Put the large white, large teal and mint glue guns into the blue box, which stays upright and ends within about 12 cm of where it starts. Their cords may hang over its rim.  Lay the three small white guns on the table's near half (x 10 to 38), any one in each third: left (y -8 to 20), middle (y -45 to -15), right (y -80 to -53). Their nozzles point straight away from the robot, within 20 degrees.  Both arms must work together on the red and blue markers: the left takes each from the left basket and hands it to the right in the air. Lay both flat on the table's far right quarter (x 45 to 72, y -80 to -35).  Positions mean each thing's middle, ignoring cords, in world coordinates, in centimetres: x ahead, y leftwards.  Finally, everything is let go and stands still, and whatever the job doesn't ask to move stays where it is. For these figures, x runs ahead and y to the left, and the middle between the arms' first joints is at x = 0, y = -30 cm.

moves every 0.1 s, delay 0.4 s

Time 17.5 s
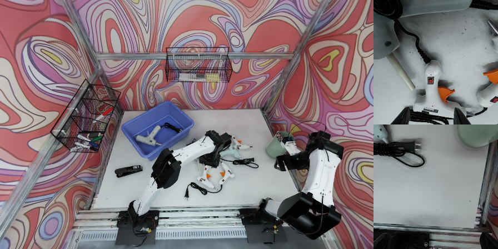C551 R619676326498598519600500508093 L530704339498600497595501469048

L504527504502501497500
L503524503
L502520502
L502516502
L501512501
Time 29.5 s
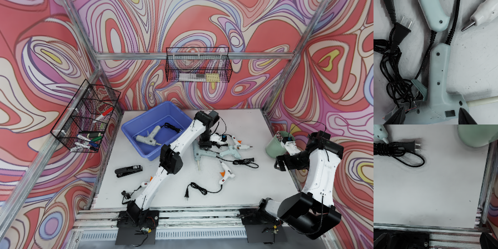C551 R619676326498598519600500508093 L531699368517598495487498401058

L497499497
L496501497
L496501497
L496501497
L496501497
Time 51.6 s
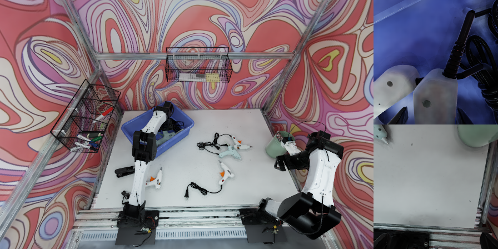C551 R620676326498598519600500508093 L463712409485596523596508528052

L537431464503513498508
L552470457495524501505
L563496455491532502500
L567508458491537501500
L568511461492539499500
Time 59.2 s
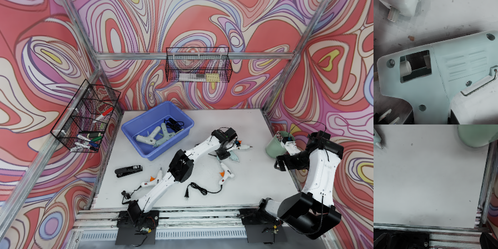C551 R620676326498598519600500508093 L559719362527596505534496406030

L502505504
L502506503
L502506502
L502506502
L501506501
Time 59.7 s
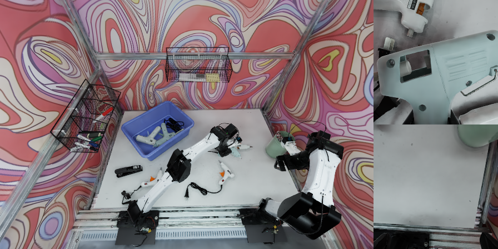C551 R620676326498598519600500508093 L559710363532594509533498406030

L501506500
L500508500
L499508499
L499509499
L499508499
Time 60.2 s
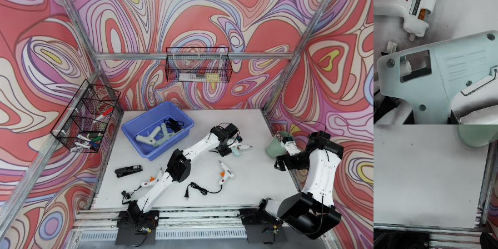C551 R620676326498598519600500508093 L560709363533594510532499405030

L498508499
L498506499
L499501499
L499499498
hold
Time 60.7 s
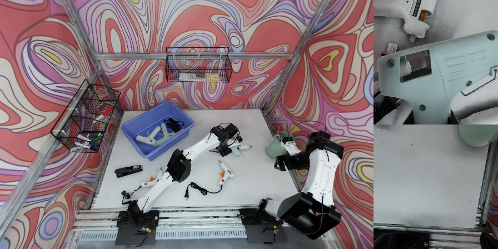C551 R620676326498598519600500508093 L560710363533594510532499405030

L499484499501499498490
L499470500503499495490
L500443500506499490490
L501415501510500486490
L503389503514500481490
L501379503516500478490
L490382502515500480490
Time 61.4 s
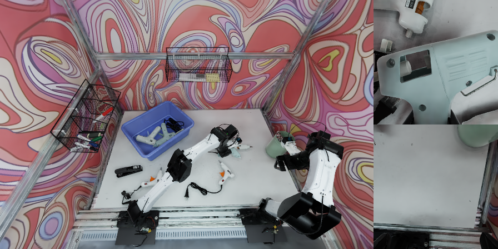C551 R620676326498598519600500508093 L560712363532594509532499405030

L479391500514500482490
L466404499513500485490
L457413498512500488490
L454414497512500488490
L454412497513501487490
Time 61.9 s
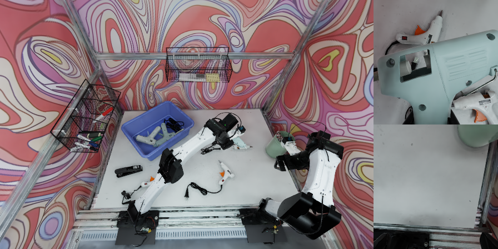C551 R620676326498598519600500508093 L559680363547585522533506406030

L450416495511500489490
L446420494510499490490
L440430501506493491490
L434437506503487491490
L428452514498478491490
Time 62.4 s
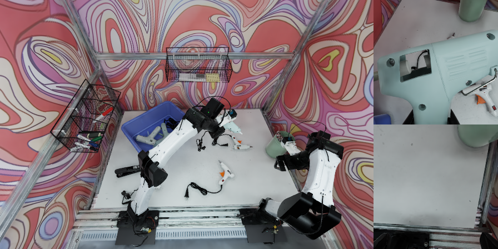C551 R620676326498598519600500508093 L543650365557575534537514408030

L426466520493471491490
L426480524490465490490
L427488530490462489490
L429501535489460488490
L430503538491459486490
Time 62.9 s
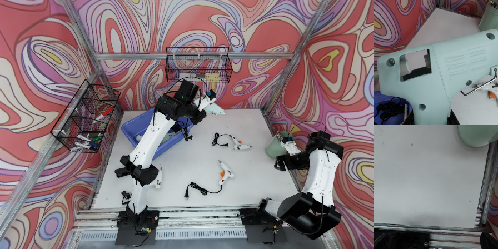C551 R620676326498598519600500508093 L518630373555569548554514417030

L431500541495458484490
L432496542499458482490
R489504500499490498460 L436502540501461484490
R479507499499480496460 L440512538500465486490
R462513498497463492477 L455531528494476492490
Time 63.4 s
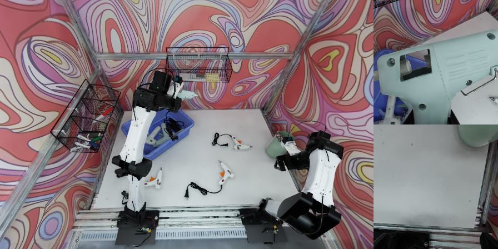C551 R620676326498598519600500508093 L489629387535571561588498452030

R452515496497451489500 L467539520491485497490
R448517496497444488500 L478551516486492501490
R449518496497443488500 L483568516481495503490
R451519498497442489500 L483581513476497504490
R451518499498442489500 L482584508474498505490
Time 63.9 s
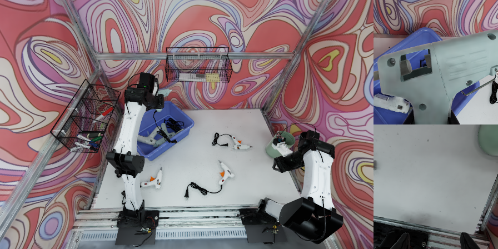C551 R611679326496599516595498531051 L464641401515577562599484495030

R451518500498442491500 L481577504476499505490
R450520500498442491500 L480567503479500505490
R450521501497442492500 L480559503482501504490
R449521501497442493500 L479555503484501503490
R449521502497441495500 L481552501486501503490
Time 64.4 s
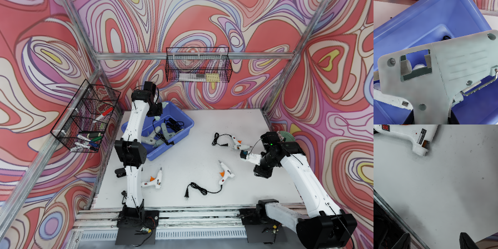C551 R586685325497599510542492590051 L457671407509592539599489505030

R447519503498440497500 L483549498487501502490
R453514505499447499500 L489539496491501501490
R458508506500455501500 L494530496496501501490
R474503505501471502500 L497516496
R486500503500483502500 L499503498
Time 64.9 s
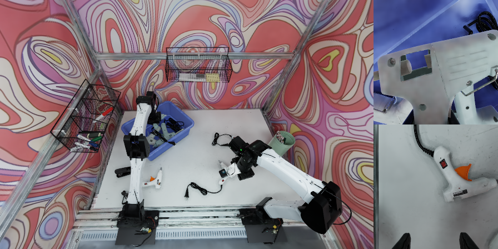C551 R564694323501600501465500594051 L450698411505598518600494507030

R495498502500492501500 L498498499500500501524
R496498501499495501500 L499497497499500501524
R497498500499497501500 L499497496499500501521
R497499500 L499497496
R498499499 L499497496
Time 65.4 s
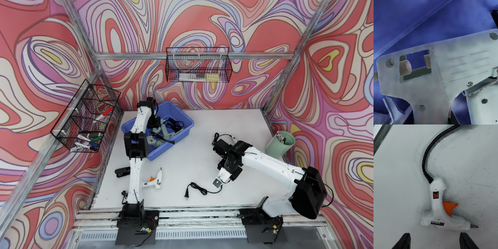C551 R552698325502600501429501570051 L448709411505599513600494507031

L499497496
L499497496
L499497497
L500497497
L500497498
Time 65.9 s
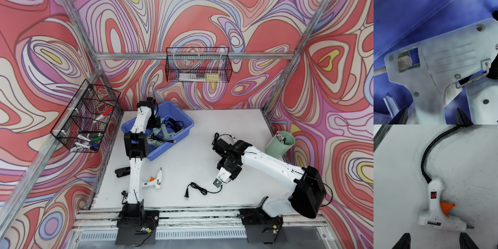C551 R552698325501600501427500568051 L448709411504599513600495508052

L500497499
L500496500
L500496500
L500495501
L500496501
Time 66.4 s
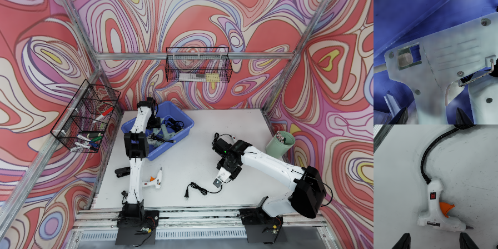C551 R551697325500600500426500568051 L448709410504599511600495508052

L500496502
L500498502
L501499501
L501499501
hold
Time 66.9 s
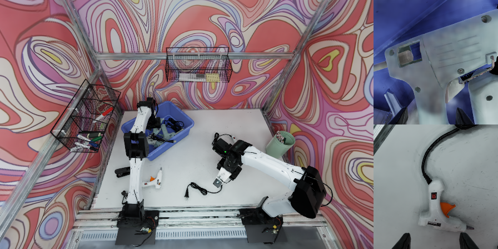C551 R551697325501600500426501568051 L448709409504599511600495508052

hold
hold
hold
hold
R499508499 L499486499503500500500
R499516498 L499472497505500500500
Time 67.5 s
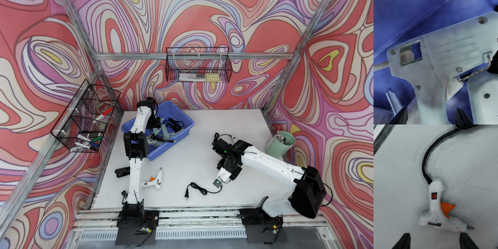C551 R551697325501600500426501568051 L448708409504599512600495508052

R498531497 L499446495511500500500
R497543495 L498427494515500500500
R495546496 L497419490516500500500
R492543500503501502500 L496419488516499501500
R492537504504501503500 L492430475513495503514
R493533505504501503500 L488438465512491505514
R494528505504501503500 L484445453511485508507
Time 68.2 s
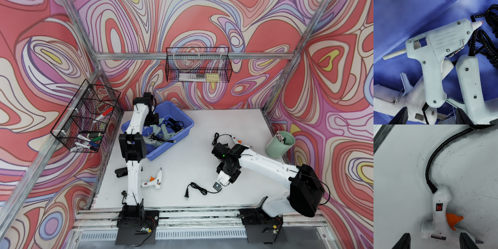C551 R552706322503600497426504567051 L448691407504597523600494507052

R495524504503501503500 L480447451513481509500
R496518504503501503500 L479449452515479509500
R497515503502501502500 L478452454516478509500
R498510501 L477453455516478509500
R499508500 L477453455517478509500
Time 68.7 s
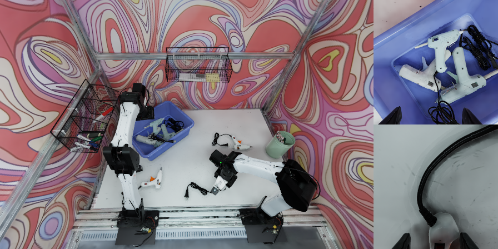C551 R551719322503600498426504567051 L444661393497591541599498513065

R500507499 L476454453517478508500
R500507499 L474455449516477508500
R501507499 L465462450514475507500
R500507499 L457469452512473507500
R500507499501501501460 L447483461508470506500
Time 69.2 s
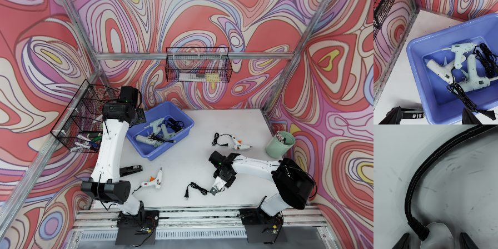C551 R550722323502600499426502567051 L436637370477578558594502535065

R500507499501501501460 L440494468505469506500
R502507497500500500469 L445504480502472505500
R503506497500500500472 L454506490501478504500
R503506497500500500472 L472503501502487503500
R502506497500500500472 L485500507503493502500
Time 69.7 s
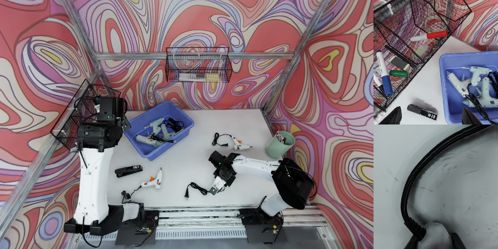C551 R550722323501600500426501567030 L422621348453562563580499560065

R502506497 L494498510503497502500
R502506497 L495498510502497501500
R503501497 L496499510501498501500
R503496497 L496499510
R503486497 L496500509
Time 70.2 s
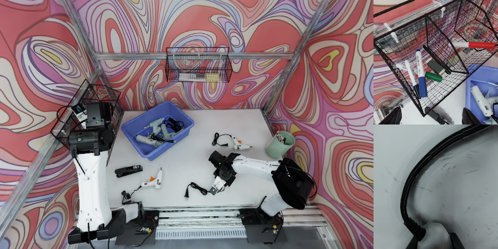C551 R550722324501600500426500567029 L409622342439560551565501576065

R502477497 L497500507
R502472497 L498499504
R500470500 L499498501
R499477501 L499498500
R500484500
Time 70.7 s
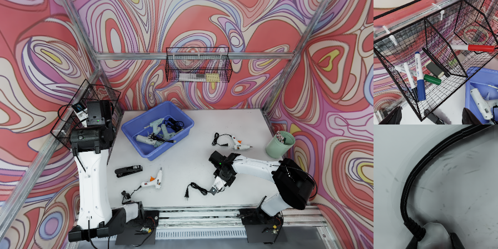C551 R550721323501600500426501567029 L408622344438559551564501577065

R500488499
R500489500
R499489501
R498489502
R498490502
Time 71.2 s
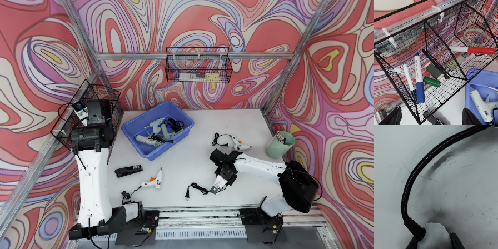C551 R550716323502600499426502567029 L408622344437559551564501577065

R498494502
R499498501
R500500500
hold
R490499506500508500490
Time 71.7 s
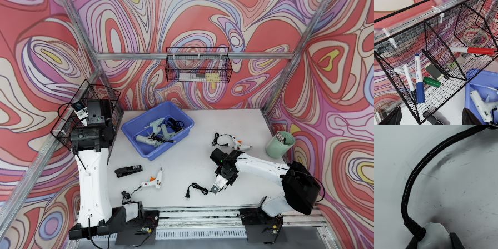C551 R550714323501600500426501568029 L408622344437559551564501577065

R480499512500516500490
R464499522500528500490
R454503528499538499490
R451506530499544499490
R451509529499547499490
R467516519498538499490
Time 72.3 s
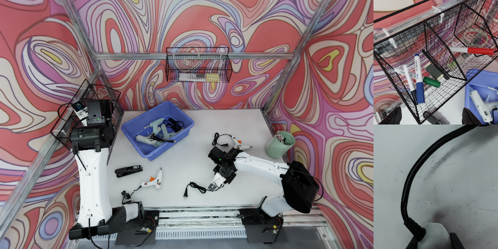C551 R546712325500600501432499573029 L408622344437559551564501577065

R482524510498528498490
R496531502498517498490
R498534502499509499490
R498528502499505500490
R499523501
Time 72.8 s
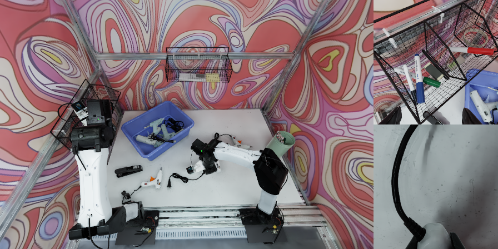C551 R528712337500600501471498596029 L408622344437559551564501577066

R498517501499502500524
R499515500499501500524
R500515500499501499520
R501515499
R502513498
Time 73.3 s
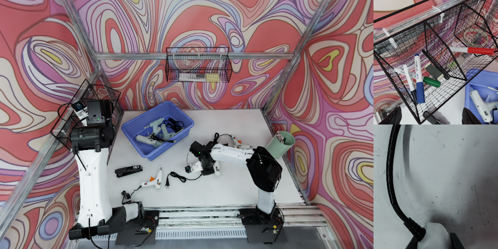C551 R527718337501600500481500598030 L408622344437559551564501577066

R502508498
R501503500
hold
hold
hold
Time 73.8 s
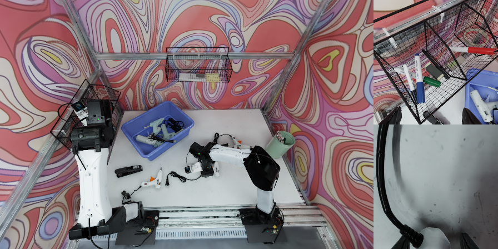C551 R527721337501600500482500598052 L408622344437559551564501577066

hold
R501486499
R501473499
R502449501500501500500
R502428505501503501500
R517427520502514502500
R535436532501525501500
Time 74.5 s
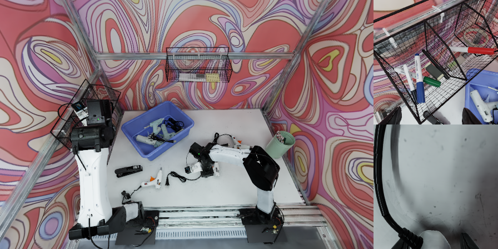C551 R527721337502600499482501598052 L408622344437559551564501577066

R555461542499535499500
R560478546498540498500
R557487546498541498500
R551490549499541499500
R549494551500541499500
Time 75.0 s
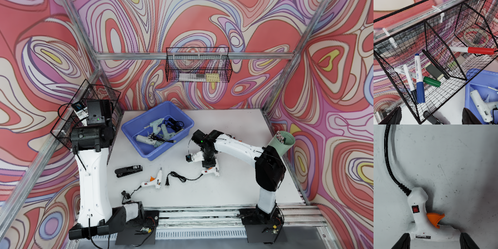C551 R531702346499600501497499600052 L408622344437559551564501577066

R550496551499541499500
R550495550499541499500
R550494551500542499500
R550494550499543499500
R551494548499543499500
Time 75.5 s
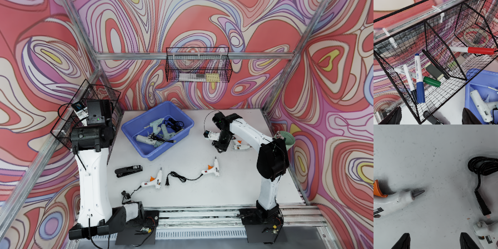C551 R554699367500600500550500586052 L408622344437559551564501577066

R543495539498537499500
R536496528497532500500
R520496510496520500500
R509495498496511500500
R502495491496505499500
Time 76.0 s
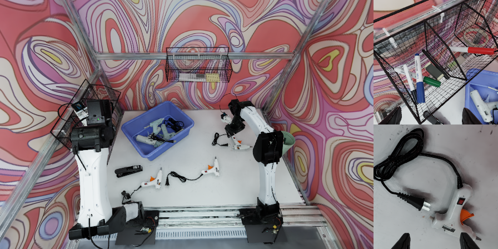C551 R575699391500600502588499547052 L408622344437559551564501577066

R499494494
R499494497
R499494499
R500496500
R501497500
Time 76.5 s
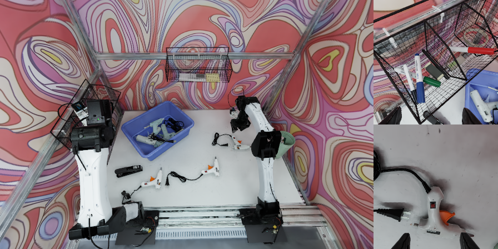C551 R583700396500600499597500526052 L408622344437559551564501577066

hold
R501502500
R501502500
R501502500
hold
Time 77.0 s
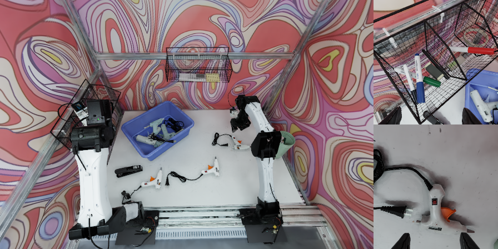C551 R582698396500600499597500525052 L408622344437559551564501577066

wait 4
R501509500
R500516500
R500526501
R499528505504499501500
R499524510507499501500
R498517514510499501500
R498510517512499501500
R498507516511499501500
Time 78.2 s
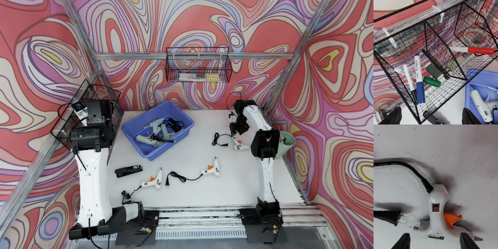C551 R583709392501600491597501525052 L408622344437559551564501577066

R498501515510500501500
R499502514509500502500
R499503514508500502500
R499506514508500502500
R499505514507500501500
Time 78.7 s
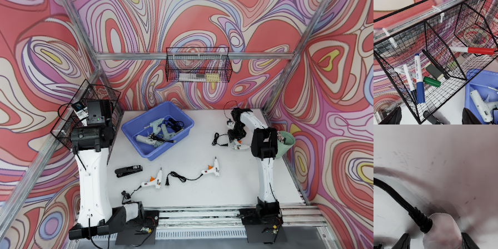C551 R583722391502600490597501526052 L408622344437559551564501577066

R499505514507500501500
R499505514506500502500
R499505514506500502500
R499505514506500502500
R499505514506500501500
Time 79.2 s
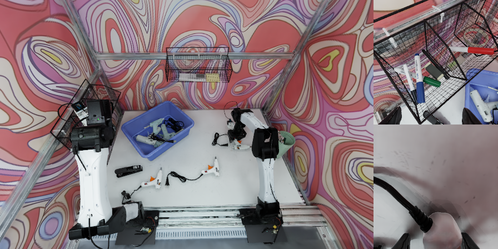C551 R583722391502600492597500526052 L408622344437559551564501577066

R499505514506499501460
R499505514506500502460
R499505512505500502468
R500505509504500501476
R500505509504500501476
R499505509504499501476
R499500509504499501490
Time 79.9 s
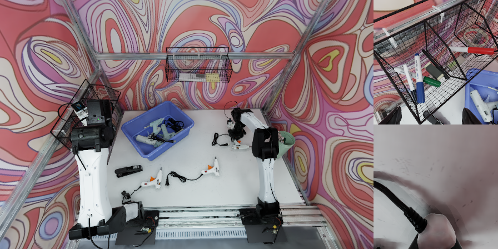C551 R582722393502600494597500526024 L408622344437559551564501577066

R499494509504500501490
R500485509504500501490
R500476509504500501490
R500471509504500501490
R500470506
R500477500
R501483496
R501488496
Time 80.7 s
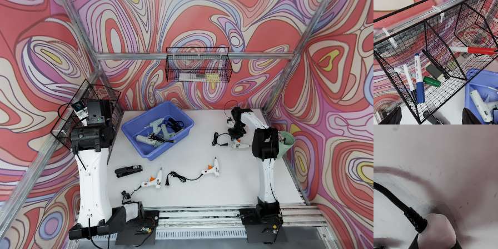C551 R582720395501600497597499526025 L408622344437559551564501577066

R501488496
R501488497
R500488497
R500489498
R500491500
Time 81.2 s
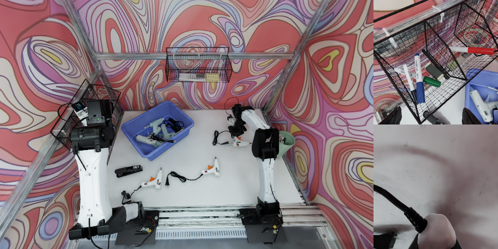C551 R582716396501600499597499526025 L408622344437559551564501577066

R500493500
R499494501
R499495501
R499496501
R499496501
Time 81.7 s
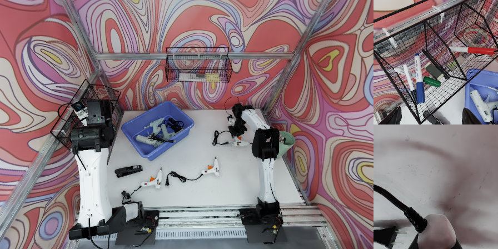C551 R582715395501600497597499526025 L408622344437559551564501577066

R499496501
R499496501
R499496501
R499496501
R500496501
R500497501
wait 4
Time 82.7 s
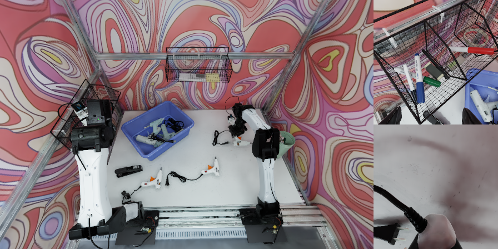C551 R582714395501600498597500526025 L408622344437559551564501577066

R501501493500492500490
R503501485500485500490
R505501471500473500490
R507500464501464500490
R510500458501457501490
R514501456502454501490
R520503454502456501490
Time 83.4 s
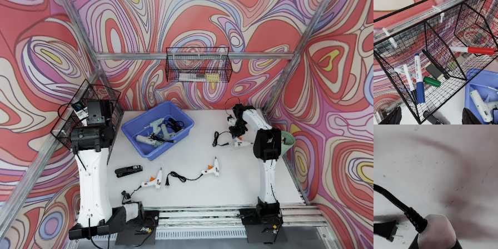C551 R582713392501600497594500533025 L408622344437559551564501577066

R524504451502458500490
R526505449502461500490
R526505449501462500490
R526505449501463500490 L492502502500494498481
R527505448500464499490 L484503505499488497481
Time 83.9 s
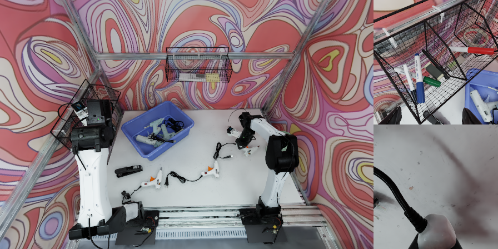C551 R587711371501600498568501574025 L408622344437559551564501577066

R527506446499464499490 L470507509498479495489
R527506445498464499490 L460511510497472494500
R524511449498467499490 L455514508497468496500
R521516454497470499490 L456515504497468498500
R513523468496477499490 L459515501498469501500
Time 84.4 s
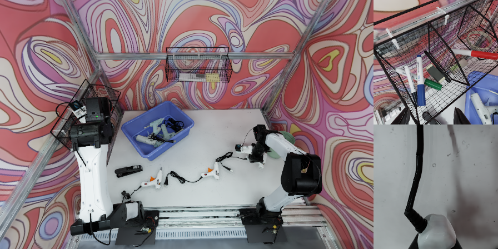C551 R597709349500600501532499595025 L405622346435560547558499581047

R507529482496484500490 L459513498498470503500
R504532493497490500490 L465510497498474505500
R503534496497494500490 L471508496498478505500
R502528497496497500490 L483504493498485505500
R501520497496499500490 L491500491498491504500
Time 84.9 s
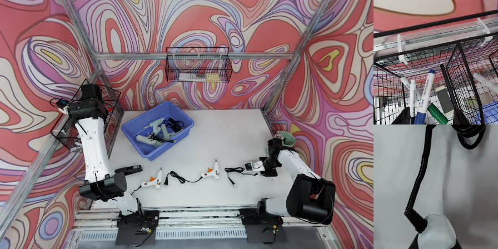C551 R605712331500600502500498600025 L387628353427566520525499597047

R501513497497500500528 L496498490498494504500
R501511495496500500528 L498498491497496503500
R500511493495500500523 L498498492497497503500
R499511491494500501500 L498498492497497502500
R499510491495500501500 L498499494497498502500
